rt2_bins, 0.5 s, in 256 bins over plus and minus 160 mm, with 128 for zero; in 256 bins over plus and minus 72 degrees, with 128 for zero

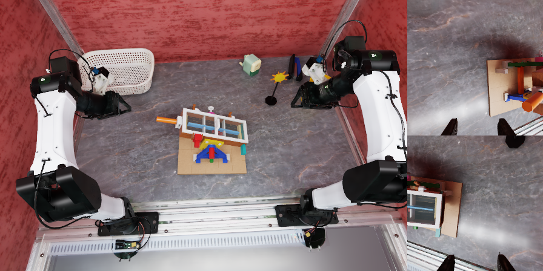R 282 -269 254, 28 33 -90, 9 -95 -31, 37. L 308 287 239, 36 -43 -83, -11 -90 42, 38. Camera -133 34 831, 49 0 -87, -5 -100 -2

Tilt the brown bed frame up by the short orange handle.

0 138 111 113 132 124 123 145 128 127 129 128 128 128 145
